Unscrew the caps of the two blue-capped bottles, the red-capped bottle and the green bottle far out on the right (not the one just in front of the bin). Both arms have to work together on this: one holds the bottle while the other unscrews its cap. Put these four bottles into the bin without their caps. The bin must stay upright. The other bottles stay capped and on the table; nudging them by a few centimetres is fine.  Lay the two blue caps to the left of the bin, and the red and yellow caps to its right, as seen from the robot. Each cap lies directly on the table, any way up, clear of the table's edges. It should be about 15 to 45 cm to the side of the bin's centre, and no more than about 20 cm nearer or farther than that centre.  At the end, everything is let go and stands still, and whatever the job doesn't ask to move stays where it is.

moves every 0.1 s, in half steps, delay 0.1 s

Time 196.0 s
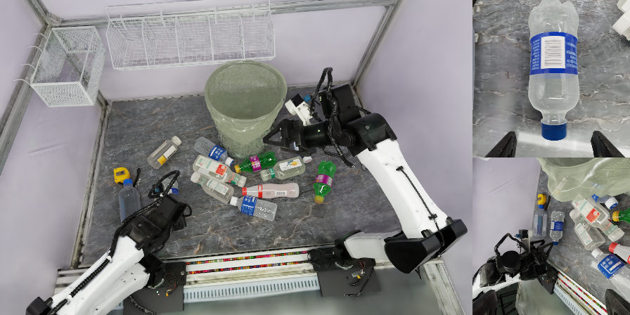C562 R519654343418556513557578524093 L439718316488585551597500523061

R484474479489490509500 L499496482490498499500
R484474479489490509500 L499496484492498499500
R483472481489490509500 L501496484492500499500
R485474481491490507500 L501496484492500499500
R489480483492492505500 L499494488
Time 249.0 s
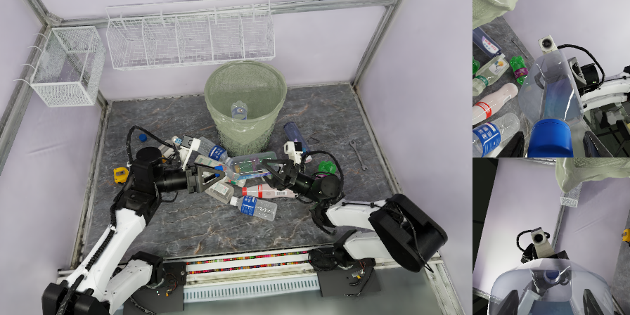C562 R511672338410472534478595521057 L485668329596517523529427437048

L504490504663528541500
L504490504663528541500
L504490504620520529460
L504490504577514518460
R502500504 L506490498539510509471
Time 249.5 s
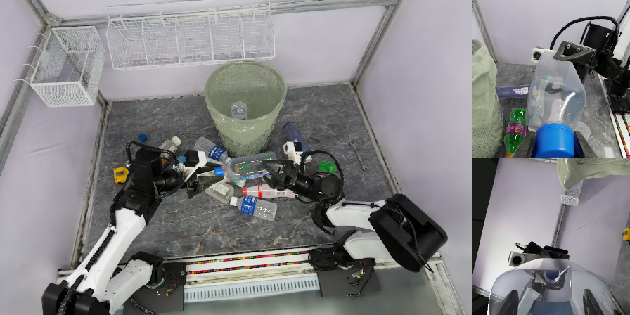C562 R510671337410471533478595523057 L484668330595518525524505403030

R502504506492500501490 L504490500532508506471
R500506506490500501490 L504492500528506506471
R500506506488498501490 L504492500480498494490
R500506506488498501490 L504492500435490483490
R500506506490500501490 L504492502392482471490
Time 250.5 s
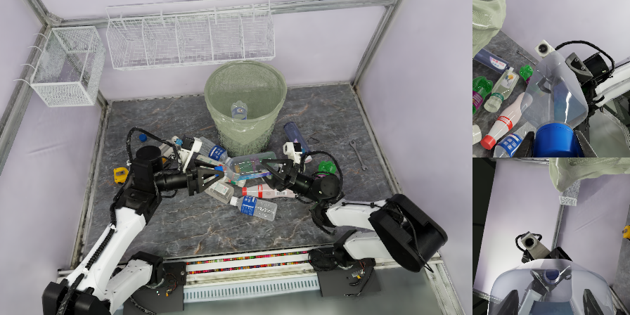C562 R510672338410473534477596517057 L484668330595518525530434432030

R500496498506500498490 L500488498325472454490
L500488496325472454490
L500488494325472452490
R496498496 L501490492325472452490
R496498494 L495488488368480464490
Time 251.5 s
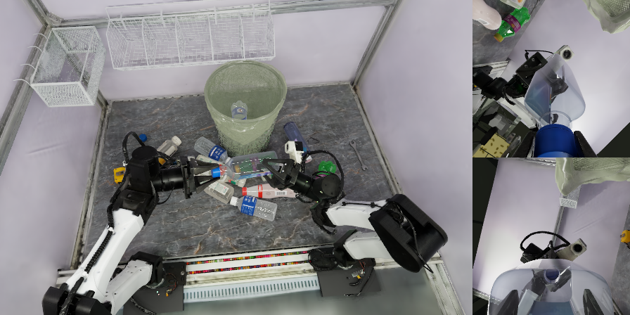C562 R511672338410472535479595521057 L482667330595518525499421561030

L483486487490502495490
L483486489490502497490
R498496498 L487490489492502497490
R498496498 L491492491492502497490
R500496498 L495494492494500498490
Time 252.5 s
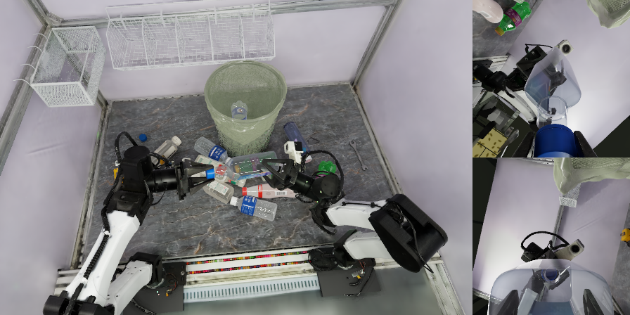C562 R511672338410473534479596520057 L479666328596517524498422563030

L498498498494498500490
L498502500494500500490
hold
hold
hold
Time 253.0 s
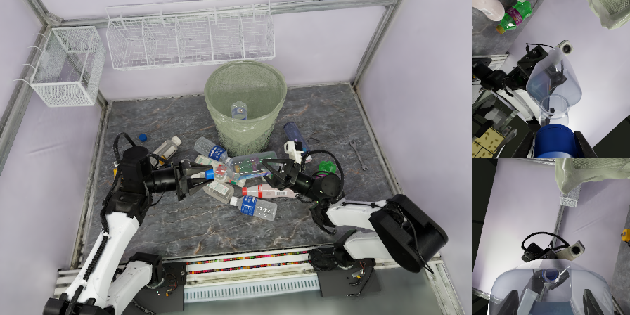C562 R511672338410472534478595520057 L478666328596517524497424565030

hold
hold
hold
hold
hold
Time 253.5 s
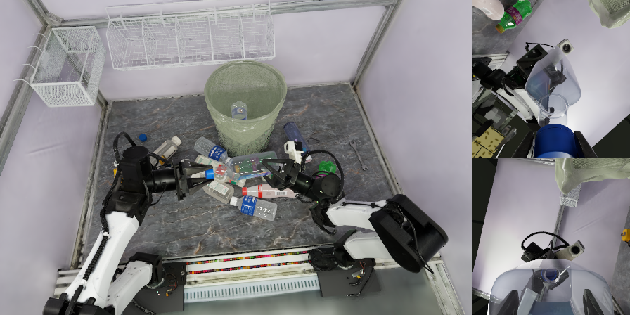C562 R511672338410472534478595520057 L478665328596517523497424565030

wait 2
R494478520510510495490 L490504501500496506490
R491456539519522489490 L480508502499492510490
R491454543519522487490 L478510502501490512490
R484462553517524483490 L480520504499490516490
R477482564512524475490 L481528507498490520490
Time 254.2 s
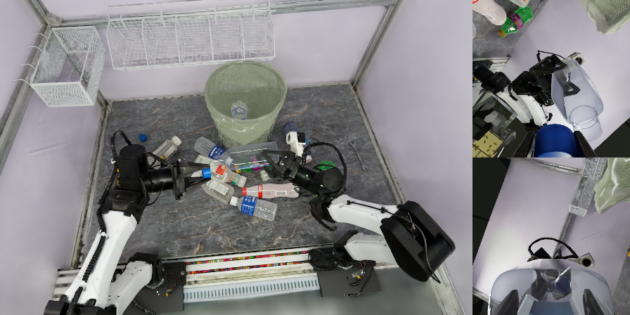C562 R510661341412468536480592533057 L476665328595520526498425566030

R470478574510524471490 L481530511498490524490
R475490560508520475490 L483530511498490520490
R479494563506520472490 L483538513496490524490
R479498569506520470490 L481542515496490528490
R476482578509520467490 L476542520497490532490
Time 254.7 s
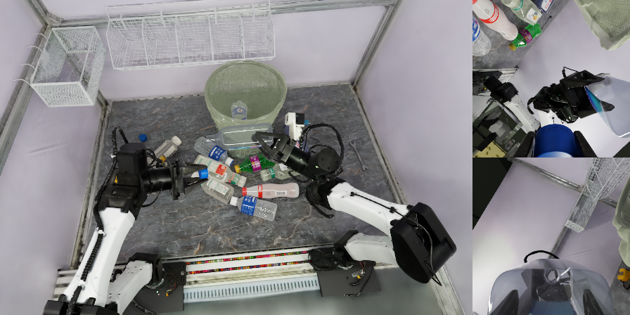C562 R506651350413471541492589545057 L473669330591530529503426567030

R483490565508518473490 L481536515498492526490
R486502573505520468490 L477542514496492528490
R485516583503520464490 L475546516495492532490
R483510595503522462490 L470548520495492536490
R484508599507524456490 L464556523493492542490
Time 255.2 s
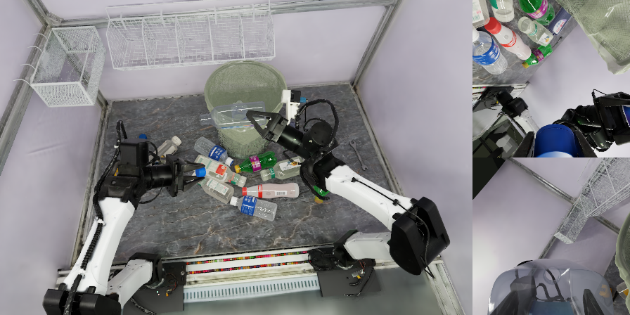C562 R502642361414478546508584554057 L470674333584544532512428569030

R484512599508526450490 L456564525492492550490
R490526575503522458490 L465554517493492540490
R498536572502522454490 L459556517493494542490
R502542572500522448490 L454558518490494545490
R506532583503524442490 L446564526488496553490
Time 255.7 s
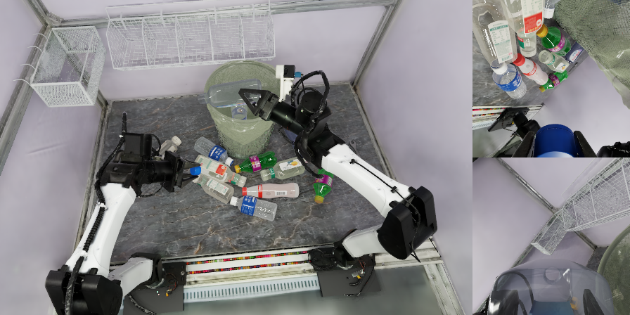C562 R499636374416491554530575559057 L465681338571563532524435572030

R510528581503524440490 L440568527487496557490
R510542571501524436490 L436570523485496559490
R511558567495522431490 L434570521485496561490
R503580558492518429490 L430568521485498561490
R498594550488514429490 L430568519485498561490
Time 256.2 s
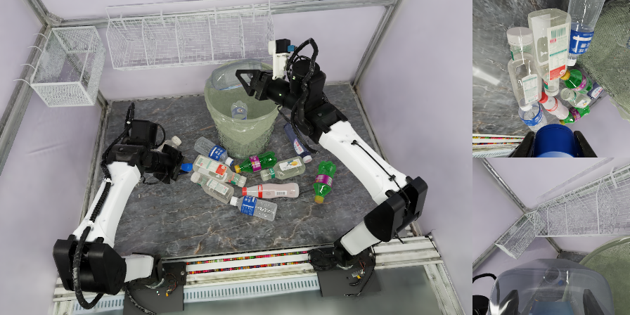C562 R499631387424510564557557559057 L455691346548583529539450578030

R495612542482508428490 L430566519483500561490
R491622533477502430490 L430564517483500561490
R488634527473492434490 L430564517483500561490
R488644521469486437490 L431564515483500561490
R493622511474488452490 L445546506486502547490
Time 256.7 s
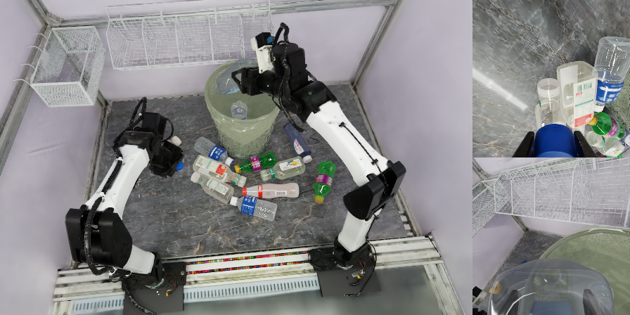C562 R497642395434539564575536555057 L445702352519596522550471581030

R497622508469484459490 L452544504487502543490
R501620508467482465490 L454544502487502543490
R499608514470482472490 L458544505487502541490
R505622512464482475490 L462556503487502539490
R511630509458482477490 L464560503489502535490
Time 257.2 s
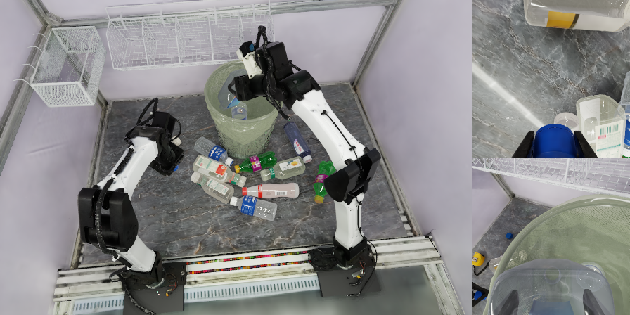C562 R494658398438559552576528558057 L438711355499599515555488583030

R511618507459482481490 L468556501491502533490
R510620497458488479490 L474568496492502525490
R511626483456494476490 L479580488492502519490
R512626475456496474490 L481588482493502515490
R518632473460498469490 L485582485495502514490
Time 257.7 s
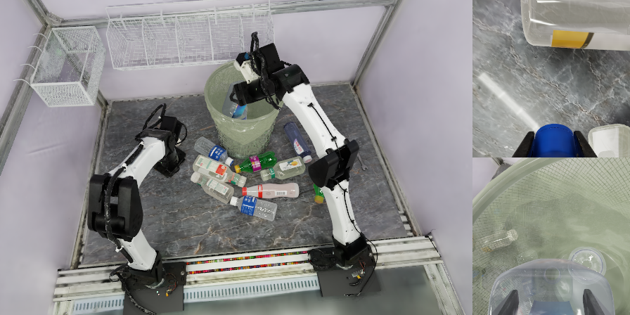C562 R495675402443573537576531557057 L436721358489599513556496583030

R522632476465498465490 L487574491497502512490
R524616478471498466490 L487558493497502512490
R520598479478498470490 L487550491497502512490
R516570479484496477490 L487534487495502512490
R512552479485496483490 L487526481493502511490
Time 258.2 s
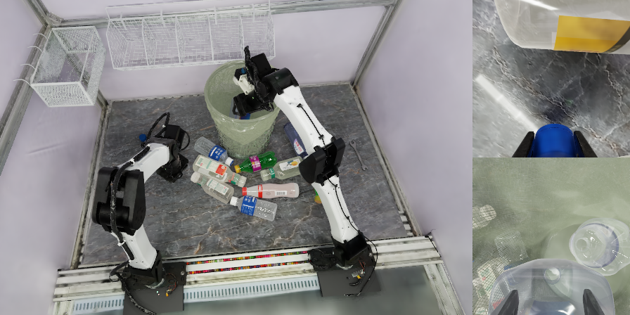C562 R497691400454585526580527553057 L436731359488598514556495583030

R509534483489498489490 L486520479493502511490
R507534487489498491490 L486520477491502511490
R507540487489498489528 L486520475491502511527
R507538487489498491528 L486520473489502511527
R505534488491498491524 L488518475491502511524
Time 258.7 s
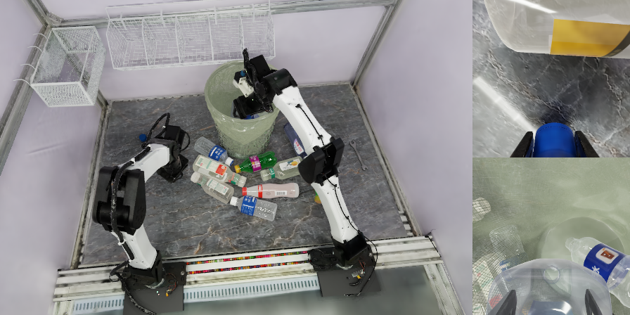C562 R498692399456587524581526553072 L435733359487598514556495583044

R503530490491498493500 L491512483493502508500
R503526492492500495500 L495504490496502506500
R502516496 L498500494
R497488516510500503500 L500480496
R489460537525500508500 L500460496
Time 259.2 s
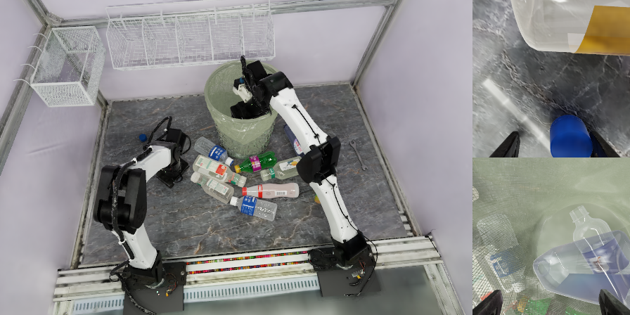C562 R499699397460590518581525552084 L434734356483598511557500582056

R488412549543502513500 L502434500
R492372552553504518500 L501410508
R502330530561506513500 L503392510506498496500
R500340522553504512500 L502414504506498496500
R506330504556504506500 L502416498
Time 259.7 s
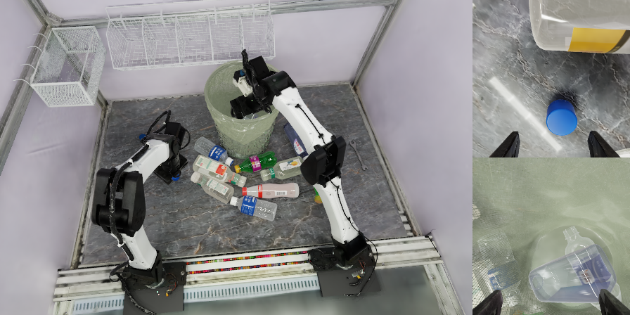C562 R498689403458584535581518555084 L434725357482598510557502582056

R529360482546506500500 L501416492
R555382460539510493500 L502402496
R549406468528510496500 L504416500506498496500
R529418494526508502500 L504442496506498496500
R507442513522506506500 L503468492
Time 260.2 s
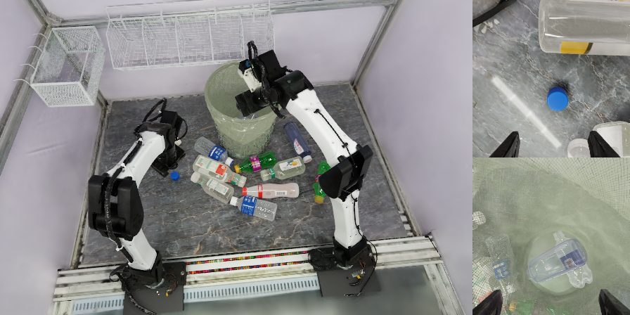C562 R504671396462578550583504556084 L434713357482598509557503582056

R501470512512504505500 L502476496
R499472508510502505500 L504476500506498496500
R499474508510502505500 L504476502506498496500
R500474506510502505500 L504476504506498496500
R500476504508500505500 L504480506506498496500
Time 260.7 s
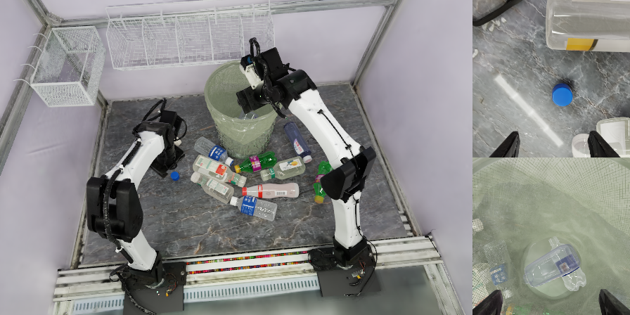C562 R505668397463575554584502555084 L433711355482598509557503582056

R500480500506500504500 L504488506504498496500
R502484496 L504496502
R502488496
R502494496
hold
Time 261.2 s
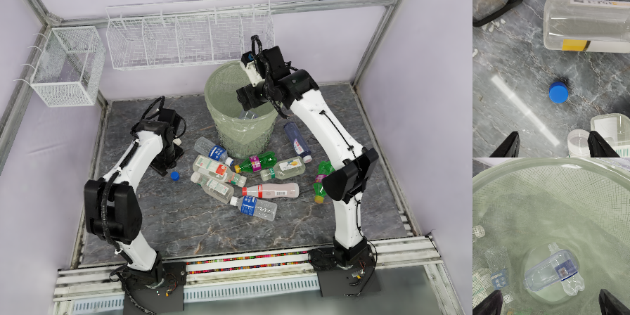C562 R505665398461572557584501555084 L434709356483598511556501583056

R500508498
R500508500
R500504500
hold
hold
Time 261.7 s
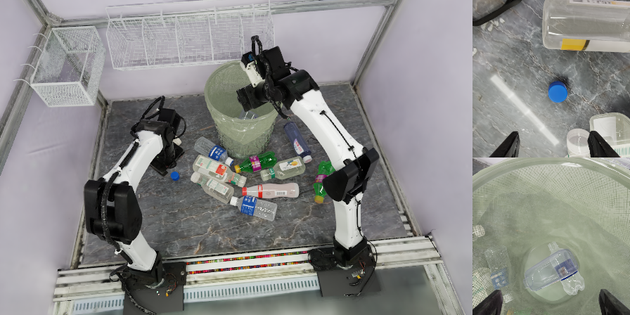C562 R505665397462573557584501555084 L434709356483598511556501583056

R516484481502508502476 L510490499502508494537
R529468460504514502476 L520480496503516486537
R527464460504514504487 L518480495503516486519
R532450454508518507500 L527470494503520484500
R538456453505522508500 L533464493503524482500
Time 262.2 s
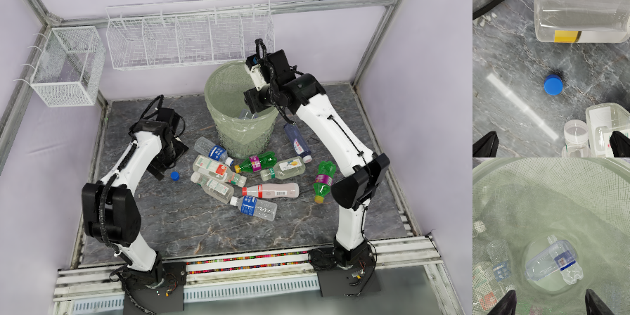C562 R508662392463572559586502552061 L436707356489599513560497580092

R549472442502526506500 L539460491504528478500
R535480463502522504500 L529470490503522484500
R537488461500524504500 L535466489503524482500
R543502457496526504500 L541464487504526480500
R555518440490530503500 L547454486506530476500
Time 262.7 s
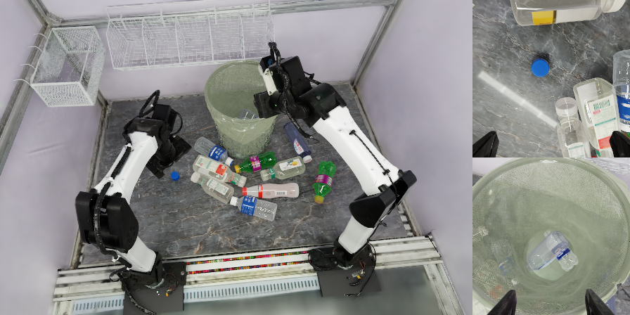C562 R516656381468569565591504542061 L441701355501599515567488573092

R541508457494524504500 L539464489505524482500
R543514457492524503500 L541462485506526480500
R548532456488526501500 L545460486506528480500
R555554444484528499500 L553452484508530477500
R557558442484530499500 L558444482510532475500
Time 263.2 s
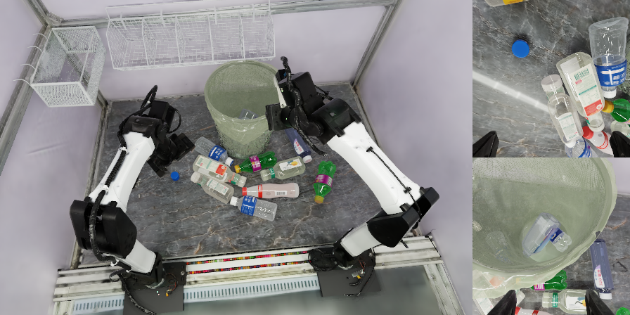C562 R524658371475571565595507529061 L448693353515597517574477563092

R555560444484530499500 L560442481510532475500
R554564448484530499500 L560444481508532475500
R539550465486524497500 L545462484506526480500
R539552467486524497500 L545464484506526480500
R539558467486524497500 L548460482508526479500
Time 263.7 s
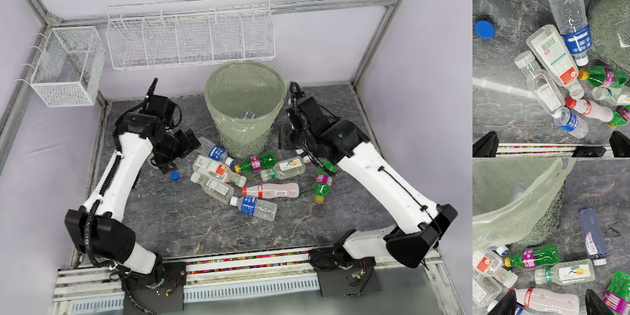C562 R533668361483577562598510514061 L457684350531593518579464550092

R548574456484526495500 L556450482510530475500
R537554467488522495500 L545456486510524479500
R537552467490522495500 L543456485510526479500
R539556465488524495500 L546456482510526479500
R548572456487526493500 L554448480510530475500
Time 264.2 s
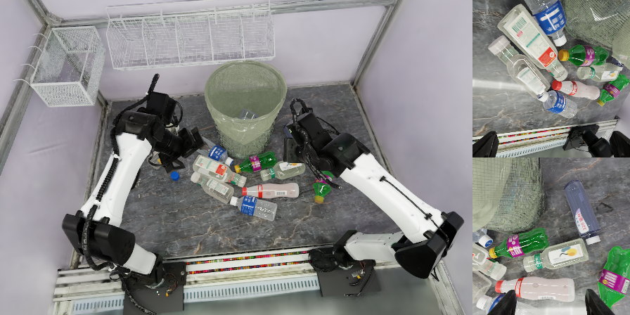C562 R540679353491581558600510502061 L464677347543589517580454539092

R537554469490520495500 L545458484510526479500
R539554467491522493500 L545456484510526479500
R541556465491522493500 L547456484510526477500
R546570455489524493500 L554448482510530473500
R537554467491520493500 L543460485510526479500
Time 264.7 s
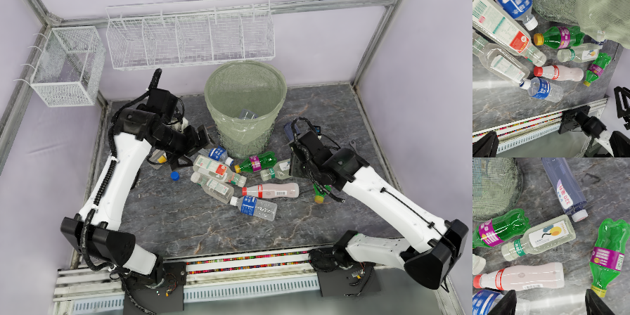C562 R546691345498585552599508491061 L472669344555582514578443526092

R537552467492522493500 L543462485508526477500
R539554465492522493500 L545464486508528477500
R548568452491524491500 L551458484508530473500
R539552463493520491500 L543468489508526479500
R539550465494522494500 L543472491506526478500
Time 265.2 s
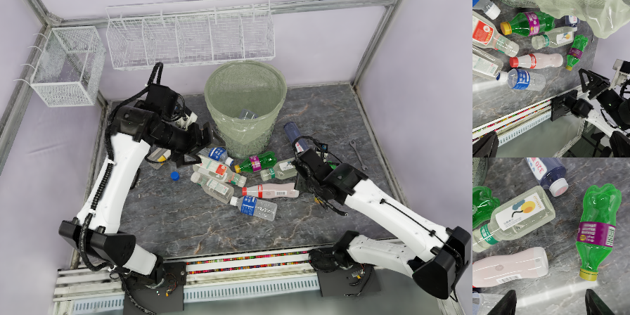C562 R553702337505588547598506480061 L478660341567574511573433513092

R539550465497522492500 L541476495504526478500
R543556461497522492500 L541474495506526476500
R539548465497520492500 L539476495506526478500
R530530480499516492500 L530484496503520484500
R525524486499514492500 L526488498503518484500
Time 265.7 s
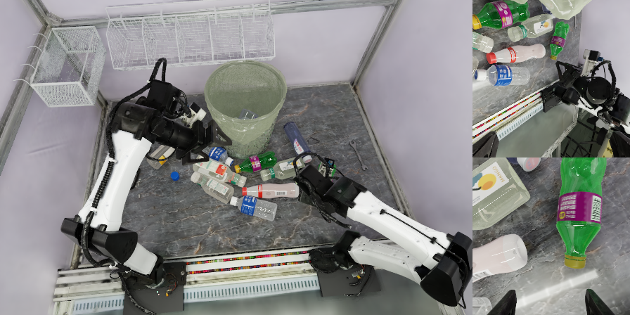C562 R558711330510589544595504470061 L483655339575566504566425503092

R525524488499512492500 L524492500503516486500
R527528486499510492500 L522494500503516486500
R525524486499510492500 L522494502503514488500
R523520488499508490500 L522494504503514488500
R521518490499508490500 L520494504503512488500
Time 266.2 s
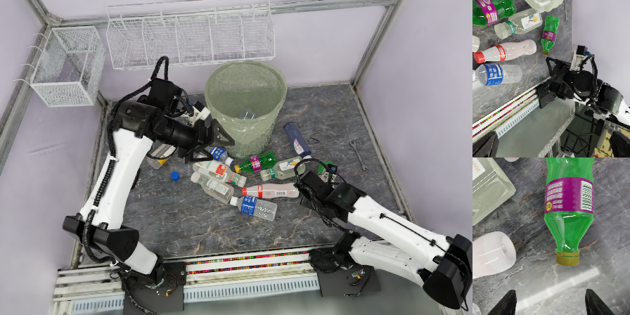C562 R560716328511589543594505466061 L485653338578563501563422499092

R523520490499508490500 L520494504503512488500
R525520490499508490500 L520494504503512488500
R523516490499508490500 L518496503503512490500
R521510494499506490500 L516498505503510492500
R516506495499504490500 L514502505503508492500
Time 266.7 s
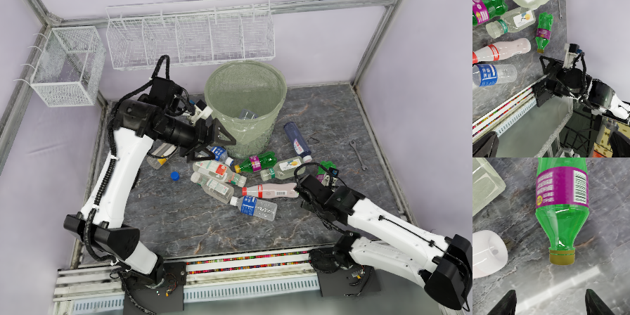C562 R561718327512589543593505463061 L487651338580560499560420496092

R516504495499504490500 L514502505503508492500
R518504495497504490500 L513502507502508494500
R518504495497504490500 L513504507502508494500
R517506493497502490500 L511504507502506494500
R515506493497502492500 L508502507502504496500
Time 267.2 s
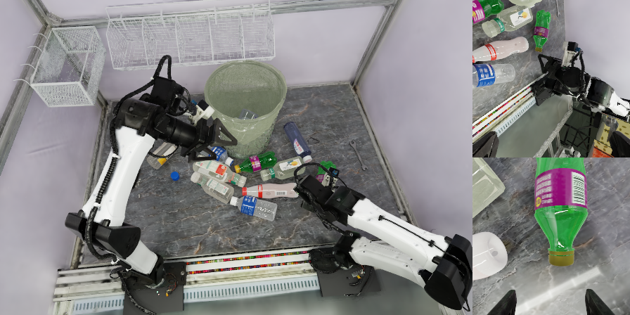C562 R562718327513589544593505462061 L488651338581559497559419495092

R510504495496502494500 L504500504
R506502496
hold
hold
hold
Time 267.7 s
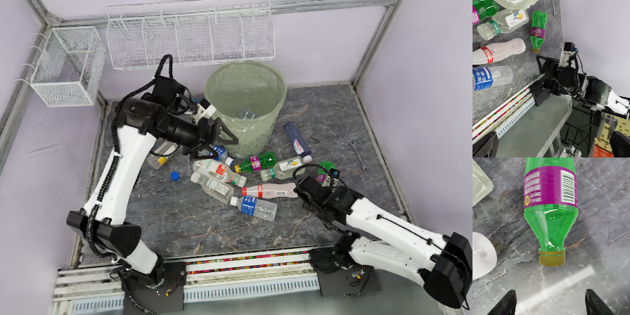C562 R563719326517589542592500461061 L488651338582558497557418493092

hold
hold
R503522518502496502500
R505544537
R507562543500494502500
R497562544502490504500
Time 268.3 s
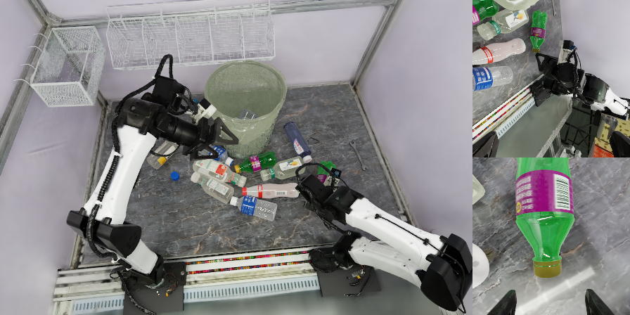C562 R566723328519589542591499459061 L488651339582558497557418493092

R487550539504486506500
R483536537505488508500
R480518530507490511479
R480508521505492508479
R483504513503492508488
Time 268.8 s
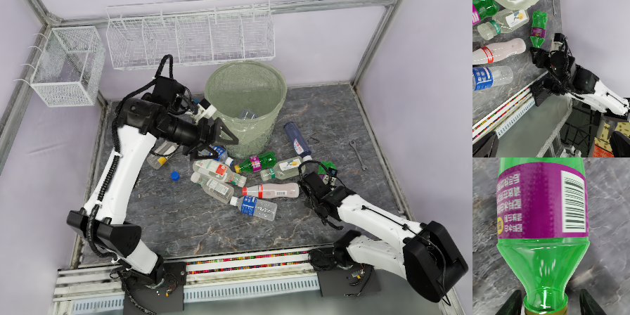C562 R567732333519589541592498461046 L488651339582558497557418493092

R487504507502494506500
R490504503500494506500
R492504501
R494504502500496504487
R494502502500498502487
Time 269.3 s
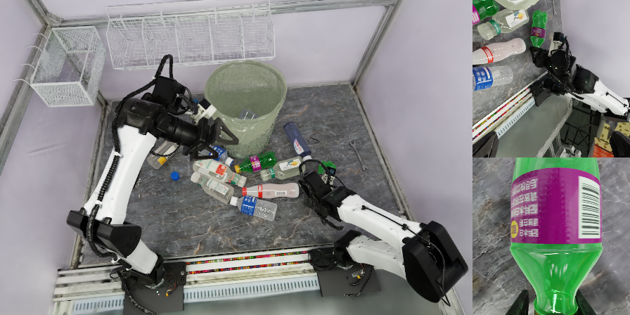C562 R566732334517589542593500464037 L488651339582558497557419493092

R496500502500500502493
hold
hold
hold
R500500500500500500471
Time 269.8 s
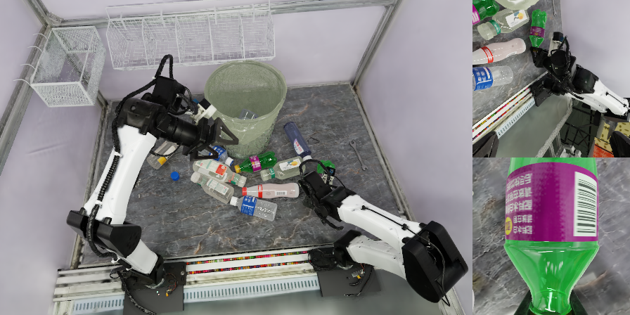C562 R565732334515589542593501464030 L488651338582558497558419493092

R500500500500500500471
R500500500500500500472
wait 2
R500476500
R500452500
R500412500
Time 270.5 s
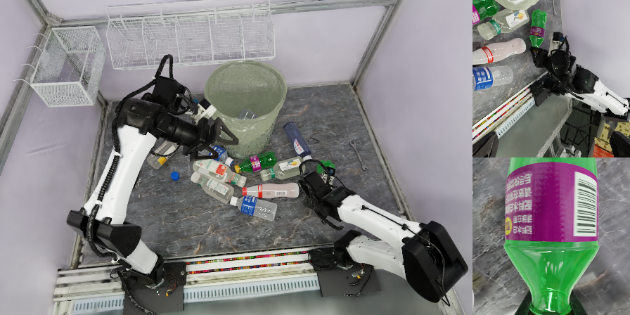C562 R565731334515589542593501464029 L488651339581558497558419493092

R502384502
R489378493506488502490
R479386482506476504490
R464408473508464507490
R448420476509456511490
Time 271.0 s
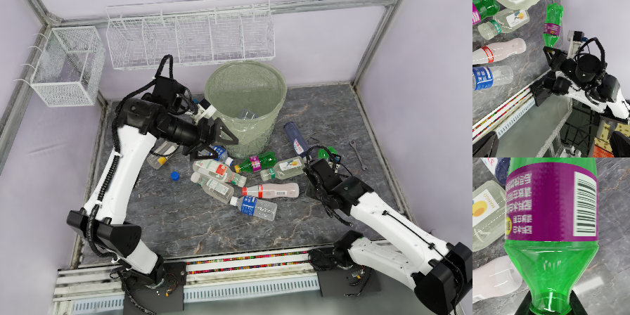C562 R561710336507587549595509470029 L488652338581558497558419493092

R437434479513452513490
R429436482515452515490
R423436484517452519490
R417434485520452522490
R413430485522452524490
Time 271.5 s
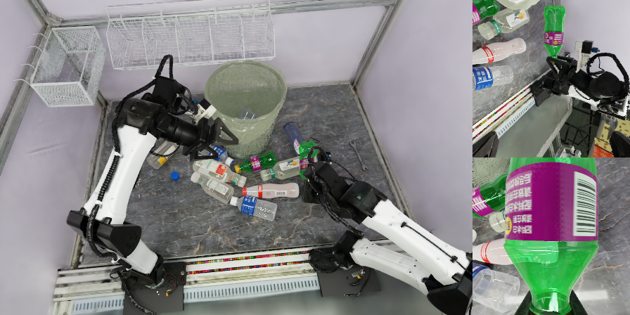C562 R549699331484583553598519500029 L488652338581558497558419493092

R409428485524450526490
R407422483526450528490
R405418481526450530490
R404414476528450530490
R404410476528450532490
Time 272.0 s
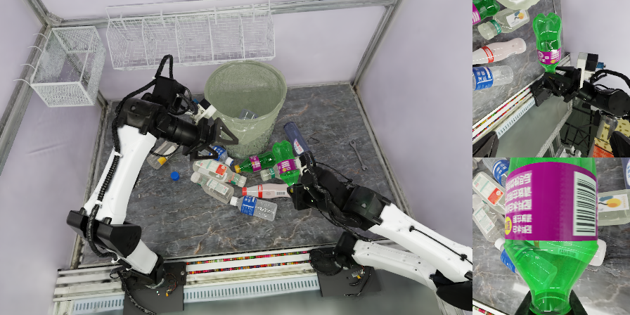C562 R535691326459575551591528532029 L488652338581558497558419493092

R404410472528450532490
R406408471527450534490
R420418474524458530490
R439428481522468526490
R455438486518476522490
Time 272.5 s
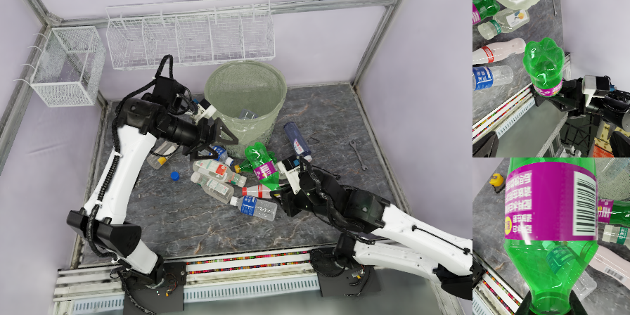C562 R520682321436563543573535559029 L488652338581558497558419493092

R463446491517482519490
R467448491515484519490
R469450492513484517490
R469454490513484517490
R473456492511486515490
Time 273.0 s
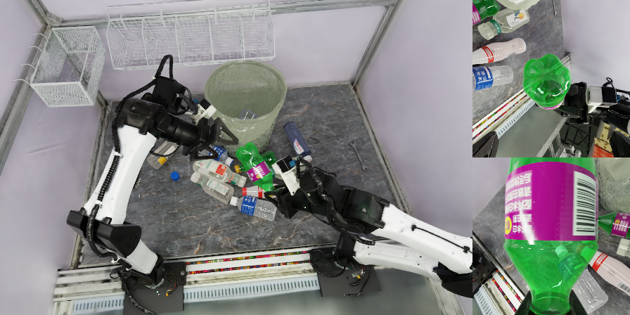C562 R516679319429558540566535567029 L488652338581558497558419493092

R476458494511490515490
R482460497509492515490
R484462497509494515490
R486464499507496513490
R486466499507496511490
